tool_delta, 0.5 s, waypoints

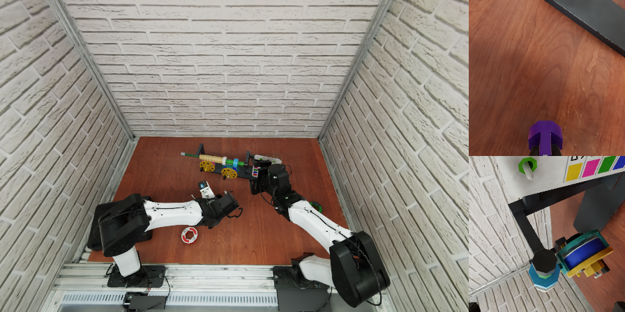R 77 683 471, -46 40 80, -8 87 -48, 92. L -90 807 398, -8 70 71, 91 -24 35, 6. Camera 881, 0 78 63, 100 0 0

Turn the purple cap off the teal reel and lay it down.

R497515502494522459501 L506468487526463473494
